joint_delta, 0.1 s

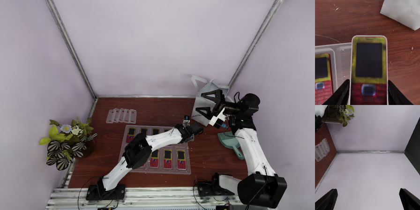R joints -9 68 64 18 -85 -76, 282 -178 432, 24 97 0, -1 0 100, 94. L joints -63 132 114 -42 -22 -47, 307 -169 98, 54 -23 -81, -23 -97 13, 55. Camera -127 56 903, 65 -5 -76, -4 -100 3

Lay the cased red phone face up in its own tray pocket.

R498501504468497485499 L496532506474447450460
